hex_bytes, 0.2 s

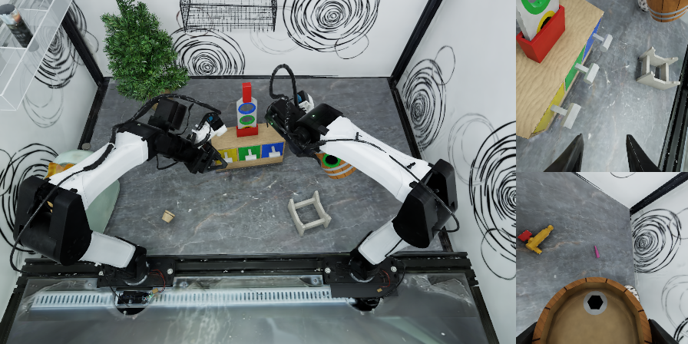R 183 654 508, 45 64 62, 81 -58 1, 93. L -95 715 459, 67 73 13, 51 -33 -79, 39. Camera 881, 1 86 51, 100 -1 0

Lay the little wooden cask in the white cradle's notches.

7FF7616BE9317D84C6711800800800800800800942
